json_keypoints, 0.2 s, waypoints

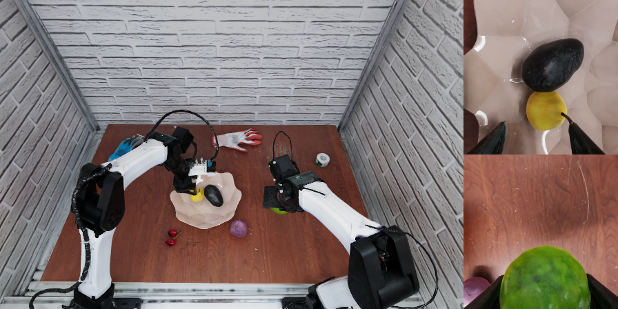R 298 -223 111, 35 -3 -94, -13 -99 -1, 74. L 386 79 79, 0 -32 -95, -100 -6 2, 62. Camera -118 -48 870, 63 -1 -77, -1 -100 1
{"right": {"points": [256.8, -219.3, 223.1, 304.3, -176.6, 111.1, 292.2, -270.2, 110.0]}, "left": {"points": [386.0, 117.6, 193.0, 345.2, 76.1, 80.2, 427.6, 81.3, 78.7]}}

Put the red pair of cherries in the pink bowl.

{"right": {"points": [258.4, -214.7, 232.8, 305.8, -185.5, 120.5, 294.7, -257.3, 120.7]}, "left": {"points": [364.0, 128.9, 232.6, 325.4, 85.7, 119.7, 407.5, 91.9, 119.3]}}
